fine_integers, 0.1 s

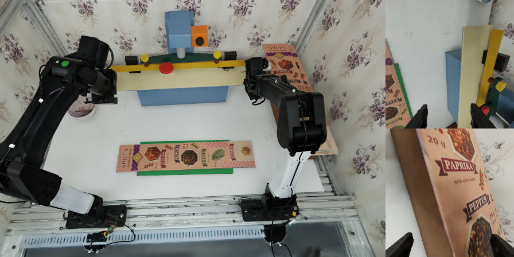R 453 -395 143, 40 -74 -54, -28 -66 69, 90. L 348 220 275, 50 -1 -86, 86 0 50, 49. Camera -145 -25 840, 52 -2 -86, -4 -100 0
45280,-39541,14267,22082,-1116,6298,8963,34818,22003,27542,19201,19192,5052,4855

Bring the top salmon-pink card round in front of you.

45455,-39147,15331,22206,-1198,6681,8987,34831,22009,27552,19197,19195,5061,4857
